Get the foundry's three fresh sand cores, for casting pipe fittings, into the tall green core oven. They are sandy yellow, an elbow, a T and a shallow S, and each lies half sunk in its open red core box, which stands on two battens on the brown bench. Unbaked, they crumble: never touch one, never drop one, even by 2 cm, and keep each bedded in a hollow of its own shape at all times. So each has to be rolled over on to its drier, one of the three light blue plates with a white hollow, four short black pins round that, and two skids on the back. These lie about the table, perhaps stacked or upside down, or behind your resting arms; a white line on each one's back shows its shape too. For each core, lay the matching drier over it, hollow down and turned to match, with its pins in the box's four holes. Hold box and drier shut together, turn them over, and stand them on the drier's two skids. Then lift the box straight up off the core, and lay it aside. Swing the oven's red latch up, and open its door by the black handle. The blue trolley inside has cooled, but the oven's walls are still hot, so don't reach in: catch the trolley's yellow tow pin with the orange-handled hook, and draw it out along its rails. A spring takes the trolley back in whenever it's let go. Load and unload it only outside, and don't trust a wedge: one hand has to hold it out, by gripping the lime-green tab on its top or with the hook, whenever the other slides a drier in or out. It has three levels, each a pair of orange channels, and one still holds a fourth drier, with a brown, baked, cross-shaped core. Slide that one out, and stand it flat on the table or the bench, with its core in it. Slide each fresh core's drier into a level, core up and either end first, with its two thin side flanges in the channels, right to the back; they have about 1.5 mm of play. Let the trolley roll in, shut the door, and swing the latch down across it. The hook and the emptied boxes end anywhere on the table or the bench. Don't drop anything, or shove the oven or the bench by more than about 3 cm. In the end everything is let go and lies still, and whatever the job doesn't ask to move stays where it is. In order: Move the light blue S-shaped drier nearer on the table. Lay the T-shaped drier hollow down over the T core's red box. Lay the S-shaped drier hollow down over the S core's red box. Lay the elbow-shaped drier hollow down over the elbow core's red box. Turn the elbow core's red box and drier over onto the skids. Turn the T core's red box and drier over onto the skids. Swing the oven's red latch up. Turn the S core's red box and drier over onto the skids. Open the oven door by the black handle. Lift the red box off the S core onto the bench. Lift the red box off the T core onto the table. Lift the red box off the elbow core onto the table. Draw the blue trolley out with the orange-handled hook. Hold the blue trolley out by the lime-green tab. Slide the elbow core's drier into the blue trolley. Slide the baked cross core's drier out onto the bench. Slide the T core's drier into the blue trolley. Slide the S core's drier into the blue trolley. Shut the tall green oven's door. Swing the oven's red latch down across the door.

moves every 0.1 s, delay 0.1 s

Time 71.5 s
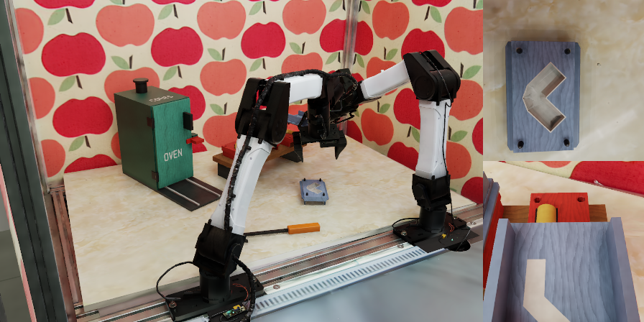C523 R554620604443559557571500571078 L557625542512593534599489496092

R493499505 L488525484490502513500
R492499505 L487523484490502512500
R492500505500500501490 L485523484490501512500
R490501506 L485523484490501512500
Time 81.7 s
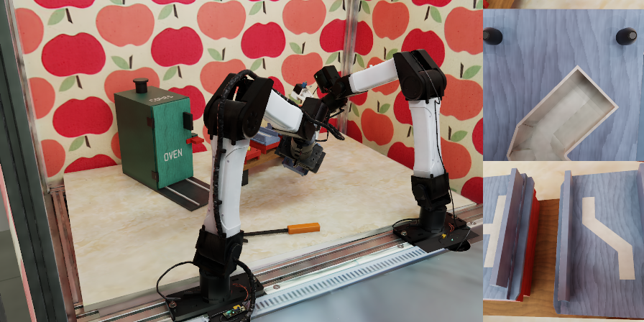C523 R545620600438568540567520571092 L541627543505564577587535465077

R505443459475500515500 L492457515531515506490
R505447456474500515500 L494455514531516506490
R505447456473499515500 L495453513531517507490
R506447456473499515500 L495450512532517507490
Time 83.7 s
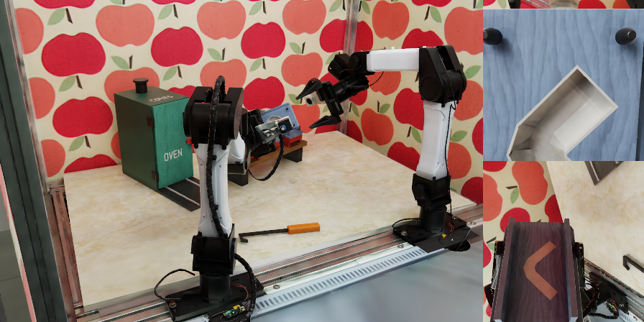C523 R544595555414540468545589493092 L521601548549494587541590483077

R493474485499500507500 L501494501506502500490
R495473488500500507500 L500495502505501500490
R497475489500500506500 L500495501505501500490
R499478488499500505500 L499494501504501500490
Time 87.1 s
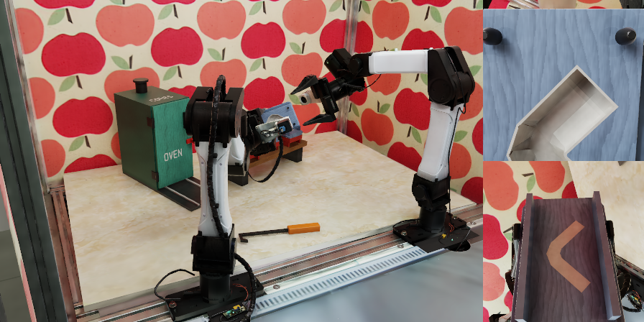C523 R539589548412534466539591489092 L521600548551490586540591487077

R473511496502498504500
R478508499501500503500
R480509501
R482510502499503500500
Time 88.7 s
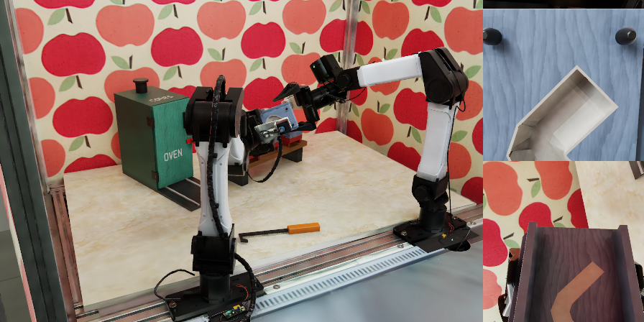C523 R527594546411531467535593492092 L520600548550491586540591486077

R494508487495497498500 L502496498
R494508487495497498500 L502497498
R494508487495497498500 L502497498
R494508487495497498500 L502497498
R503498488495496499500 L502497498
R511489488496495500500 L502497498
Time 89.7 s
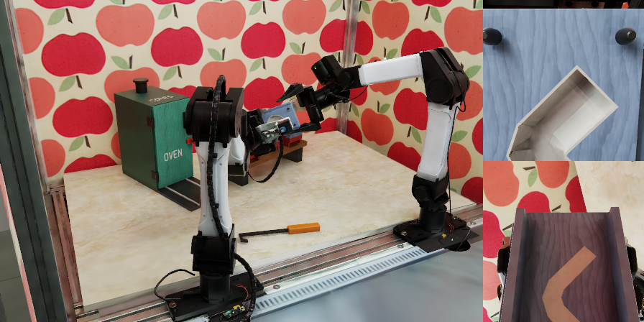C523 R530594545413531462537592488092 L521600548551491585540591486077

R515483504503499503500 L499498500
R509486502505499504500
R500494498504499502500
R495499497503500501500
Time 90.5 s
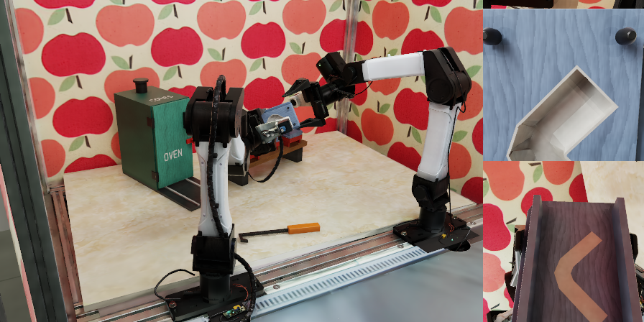C523 R533591546412529462535593491092 L521600548551490586540591487077

R493508501499503497500
R492510500499503497500
R492511501498503496500
R493511501498503496500
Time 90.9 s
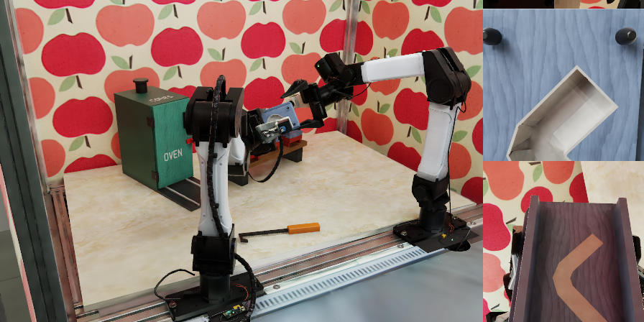C523 R532592545412529462535593491092 L521600548551490586540591487077

R495509502499503497500
R496509504499503497500
R496509505500503497500
R497508505500503497500
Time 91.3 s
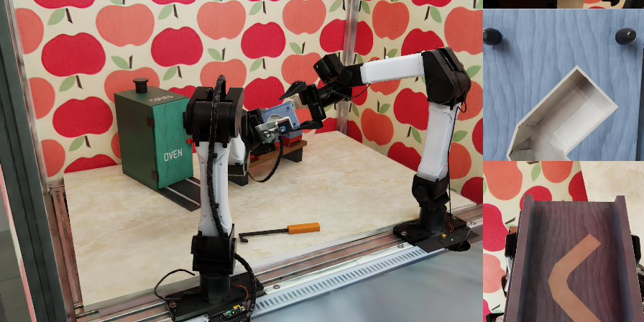C523 R531592544413529461536593490092 L521600548551490586540591487077

R497508505500503497500
R497507504500502498500
R498506503
R499504502
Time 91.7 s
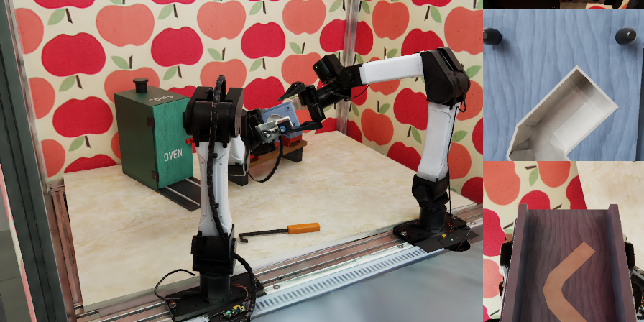C523 R530594545412531463537592489092 L521600548551490586540591487077

hold
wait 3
R505498502499500500500
R510497504
R506497503501500501500
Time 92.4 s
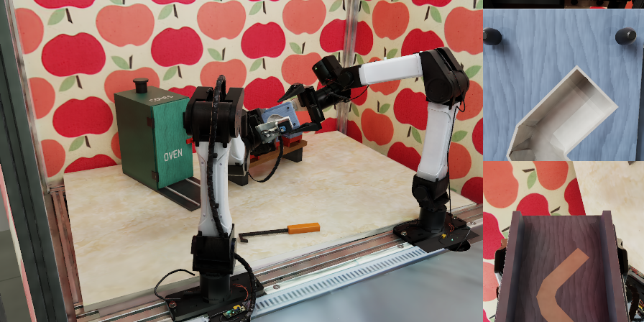C523 R530594545412531463538592489092 L521600548551490586540591487077

R501496501502500502500
R493496497503499502500
R489498496503499502500
R488499495
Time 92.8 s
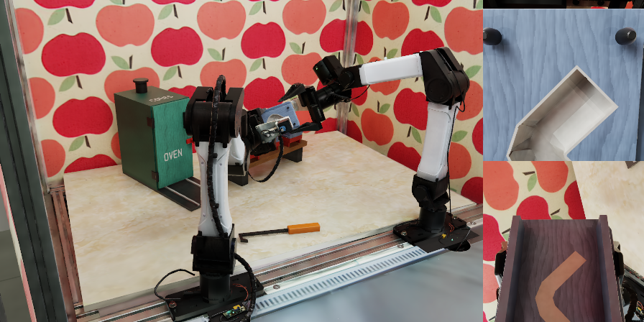C523 R530594546412531464537592490092 L521599548551490586540591487077

R490501497
R492503499
R493504499499501500500
R493504497498501499500
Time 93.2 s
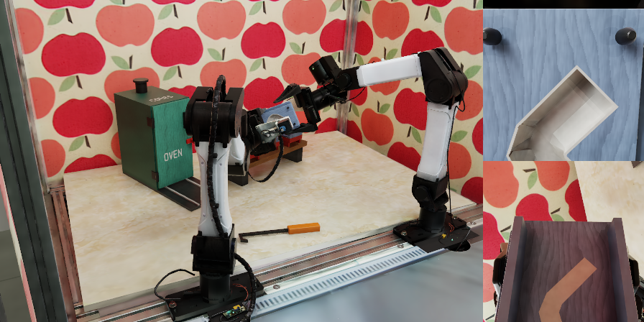C523 R527595544412531463537593491092 L521599548551490586540591487077

R493503496
R494502497
R496501499
R498501501
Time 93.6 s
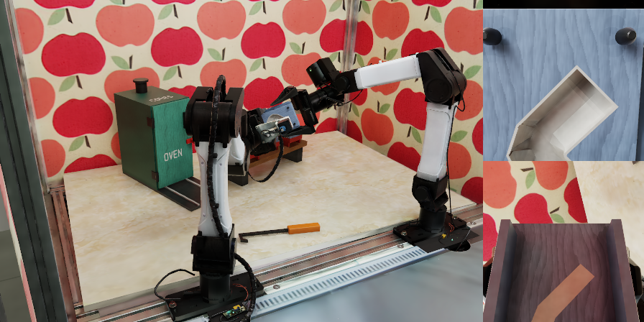C523 R525596543413531463538592489092 L521599548551490586540591487077

hold
hold
hold
hold
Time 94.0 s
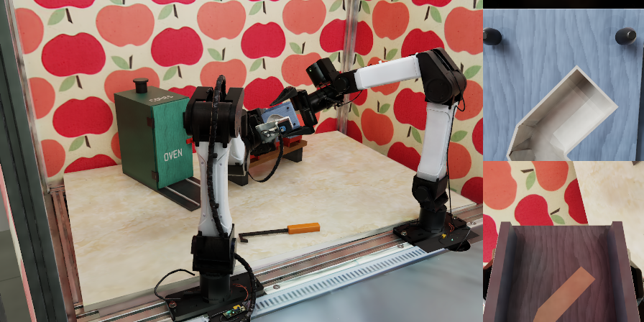C523 R525596543412531463537592489092 L521600548551490586540591487077

R500500501499500500476
R500500500499500500476
R500500500499500500488
R500499500499500500491
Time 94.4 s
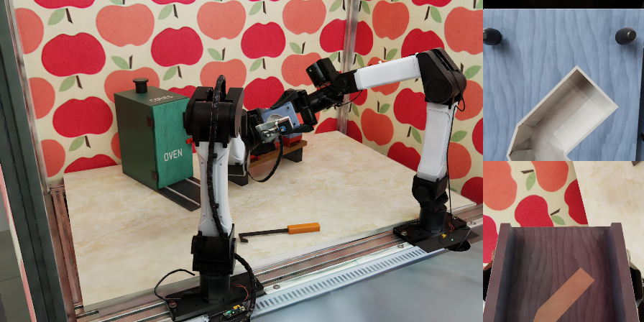C523 R525596543412531464538592489078 L521600548551490586540591487077

R500499500500500500491
R500499500500500500491
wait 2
L500501500499501500506
L501502499
L501501498499501499514
L500501497498501499511
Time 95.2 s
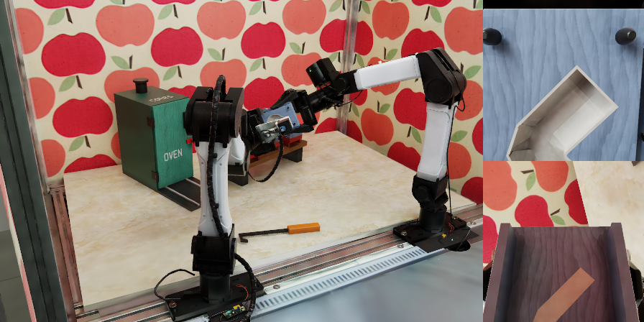C523 R525596543412531464538592489078 L521600548551490586540591487080

L499502495498501499511
L498505493
R501499500 L493508485
R501500500500500499490 L488512477497501499500
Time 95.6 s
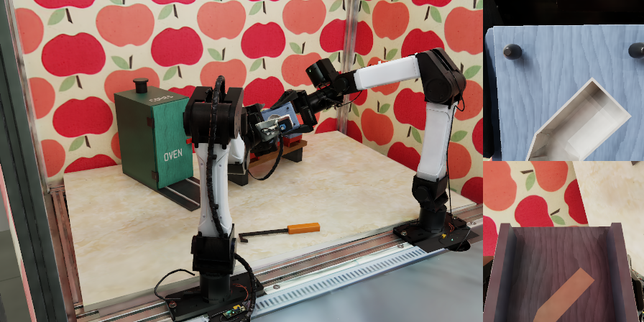C523 R525597543412531463538592488078 L521598547551489585540591487092

R501500502504500498490 L480513469497500498500
R500499503507501497490 L474515467497498496500
R499501506513501496490 L474512483495494492500
R498502508518501495490 L475508500495491488500
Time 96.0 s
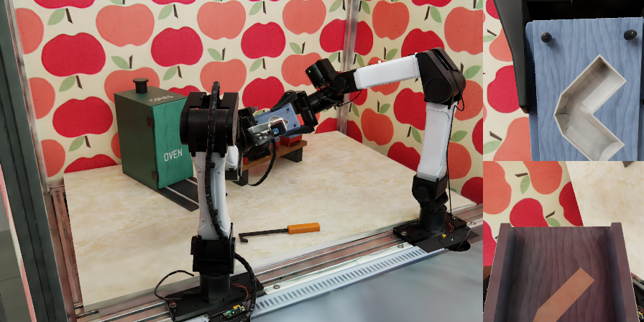C523 R525598543413535465541591489078 L515597538550488586542590489092

R498506509523501494490 L478504514493489482500
R498510511526501493490 L478503519492487478500
R499507512528501493490 L476501522492487474500
R499503513530501494490 L475498523494486472500
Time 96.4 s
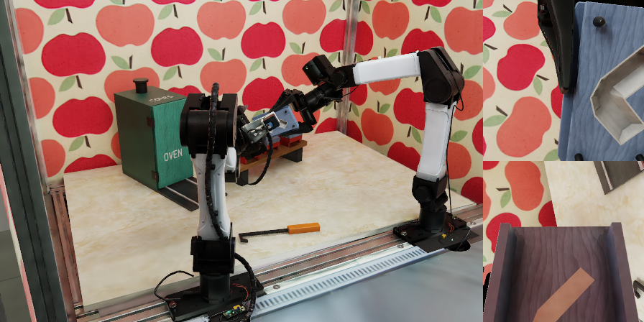C523 R525600545415546474547588506078 L510595540541484590556583490092

R498499514531501495490 L474498522495487471500
R498496514532502496490 L475500520496487470500
R498498515532502496490 L475501519496488470500
R498498516533502496490 L476501518497489470500
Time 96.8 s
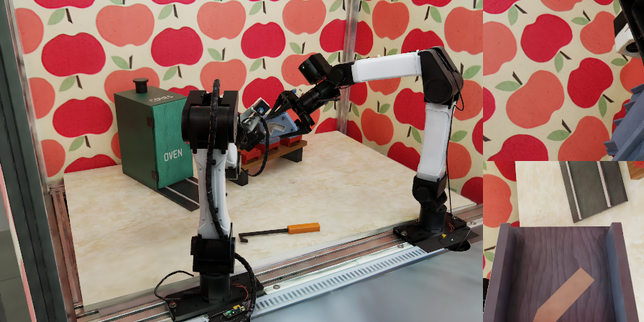C523 R524603548419557486553581525078 L504592545526479594573568495092

R498496517533502497490 L476502516498489470500
R497493518534503498490 L476503515499490470500
R497491519534503498490 L477505513501490469500
R496489519534503499490 L477505513502491469500
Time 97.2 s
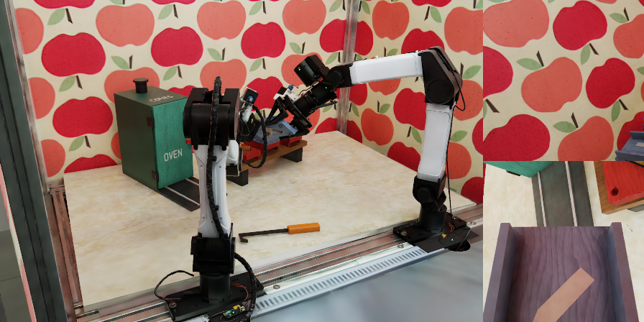C523 R523607551425566504561565546078 L497589550508474596591542504092

R495493521533504498490 L478506511503491470500
R494498522532504496490 L477507510504491470500
R495497522532505496490 L478508509504491471500
R495495522532505497490 L478510509504492471500
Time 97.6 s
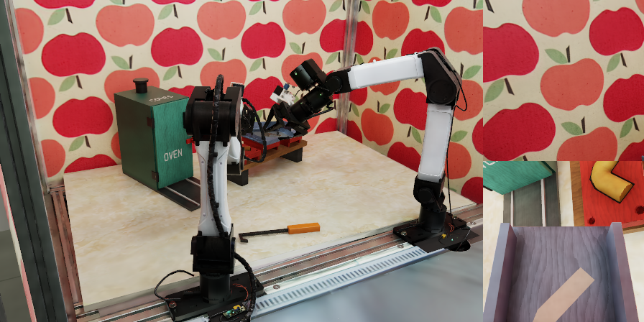C523 R522610554431569523565546560078 L491587553492469595598515513092

R496496522531505497490 L479510509504492471500
R496496522531505496490 L479511508504492471500
R496495521530505497490 L480513508505492472500
R495496519528505497490 L481514507505493473500
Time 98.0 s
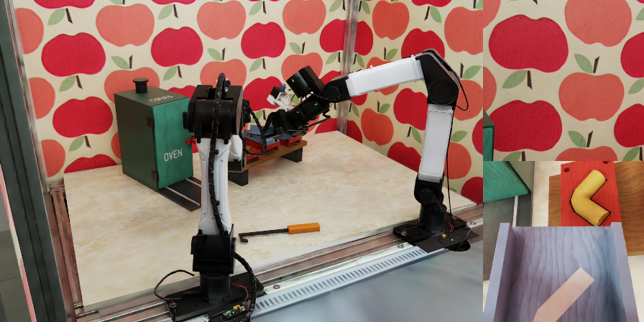C523 R522613557437566540569524569078 L486585555476467591597487521092

R493500519523504497490 L481517506506493473500
R491501519519503498490 L482517505506493473500
R488503523514503499490 L483517504507493474500
R487505524511503500490 L484518504508494475500
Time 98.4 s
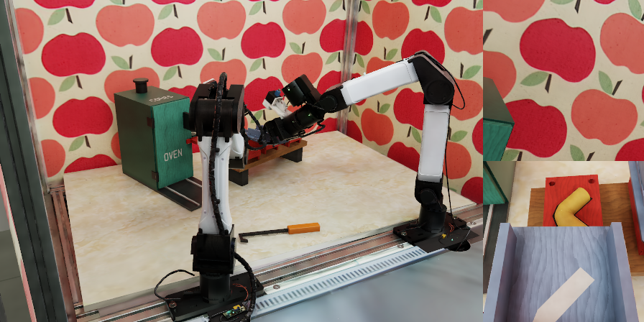C523 R520617560442562552570506571078 L480584556461467586588460525092

R489500520508503501490 L488520503505495482500
R487494519507502503490 L489522503505495482500
R485487520507502505490 L490521503505495482500
R485482520506502507490 L492520504503496485500
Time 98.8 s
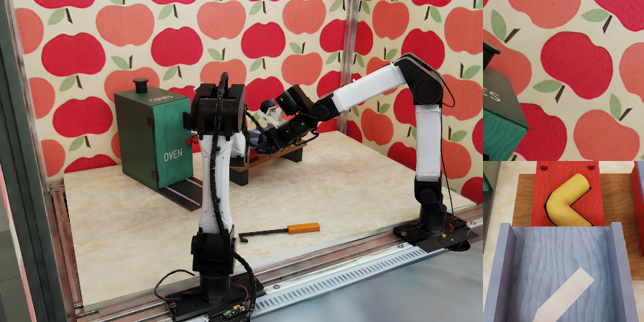C523 R518624562445564554570500572078 L476584556450468580576440524092

R485483520506502507490 L491521504505496484500
R487484518505502506490 L490523503505495484500
R487484515505502506490 L493524504503496486500
R489483513505502506490 L493524504504496485500
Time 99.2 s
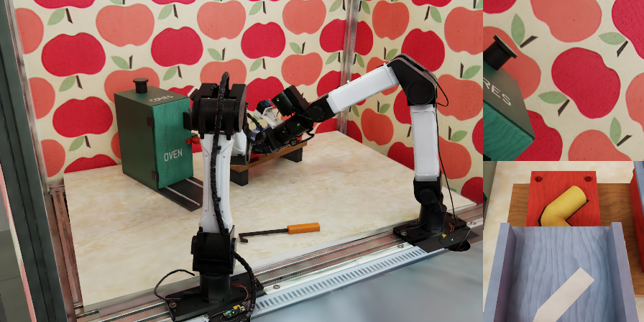C523 R516625566445563555570499571078 L473583556441468574565426520092

R491482510505501506490 L493523503506496484500
R492481510505501506490 L494524504504496486500
R492481510504502506490 L494526504504496486500
R493481510504502506490 L495527504504496486500
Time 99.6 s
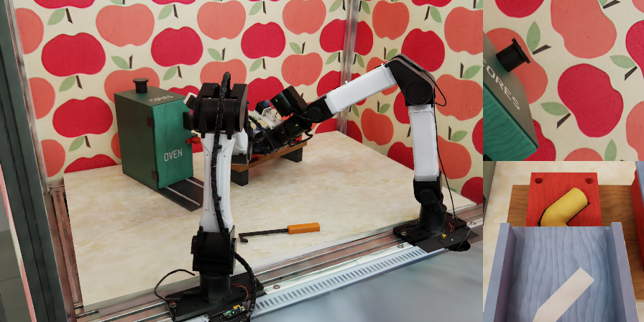C523 R515625566445563555570499571078 L471584555434470569552415513092

R494483509504502506490 L496525506504497488500
R497489506503502504490 L498525506502498490500
R499495503 L500524506499499494500
R500498502 L501523506496500496500
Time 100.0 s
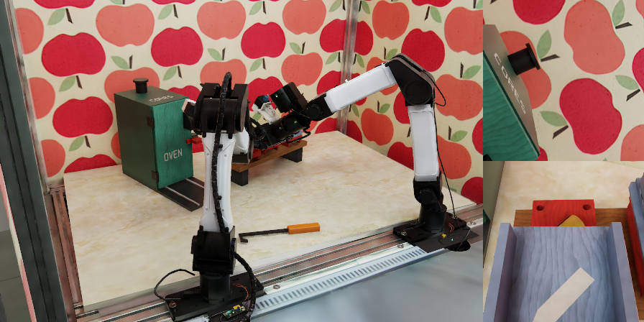C523 R513621568443558557571500570078 L469584555428472564541409506092

R501499500 L502523507494500499500
L502523508493500500500
L503522508492500501500
L503522508492500501500
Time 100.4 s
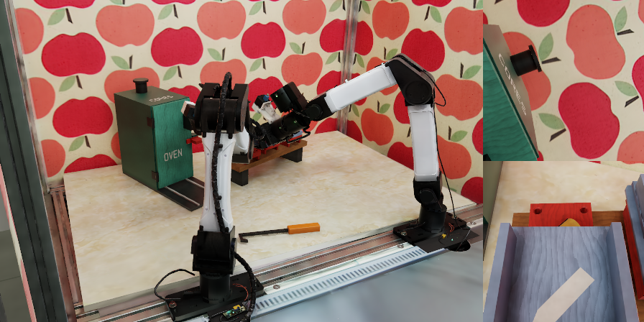C523 R513621569443558558572500570078 L469585554427473563538408504092

L503520507493500501500
L502515505494500501500
L501509503496500501500
L500504501
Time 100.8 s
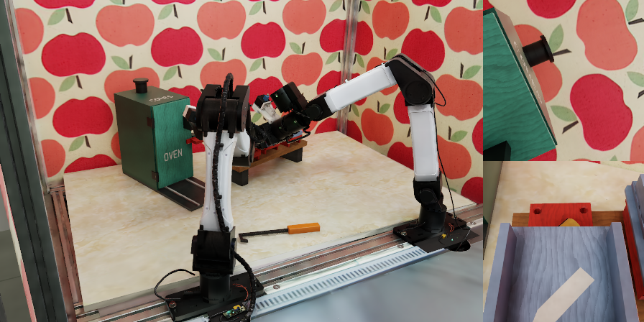C523 R513621569443558558572500570078 L469589556427476564538408508092

L500503500
L500502500
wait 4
R495505506499499497490
R491509511498499495490
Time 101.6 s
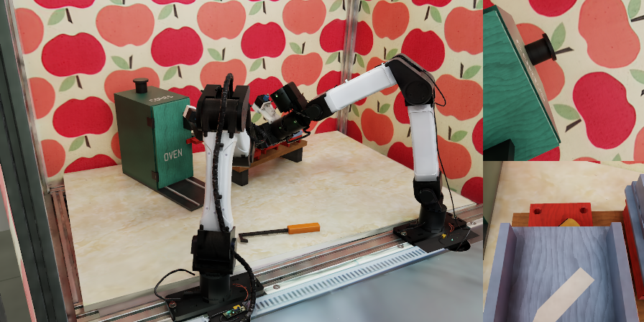C523 R513621569443558558572500570078 L470590556428476565539408509092

R485510516497499495490
R483515518497499494490
R484517516496498494490
R484516514497497494490
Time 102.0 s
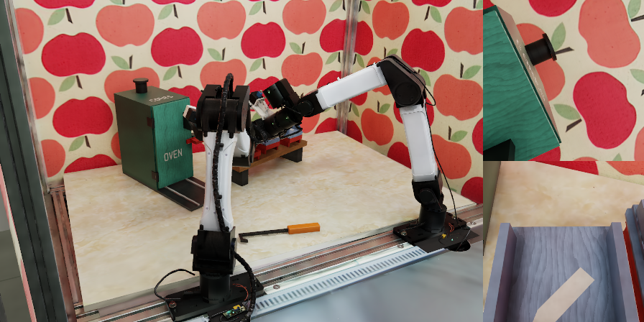C523 R508620575444558559572499569078 L470590556428476565539408510092

R489514509497497495490
R491514507498498496490
R492515506498498497490
R492515506498498497490
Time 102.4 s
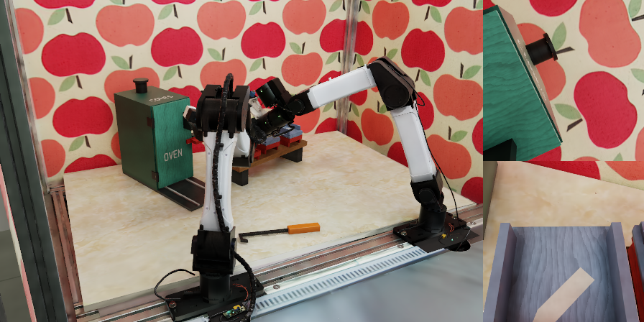C523 R505621578445559559572499569078 L470590556428476565539408510092

R492515506498498498490
R492513505499498500490
R493511503
R494511501
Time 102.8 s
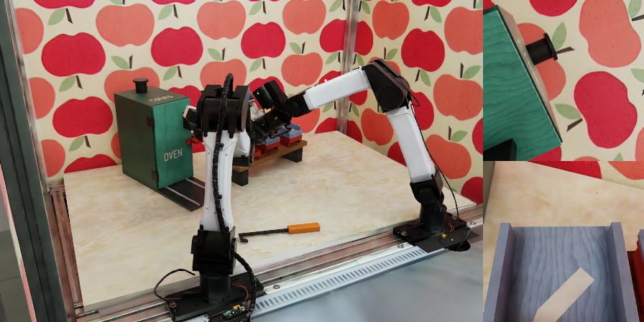C523 R503623580445560559572498569078 L470590556428476565539408510092

R495512500
R497514500
R497515500
R499517499498498498490
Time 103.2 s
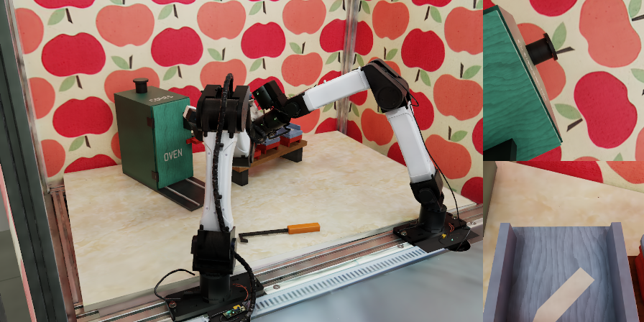C523 R502623581444558559572499569078 L470590556428476565539408510092

R500518498498498497490
R500518498498498497490
R500518498498498497490
R500518498498498497490
R500516498498498497490
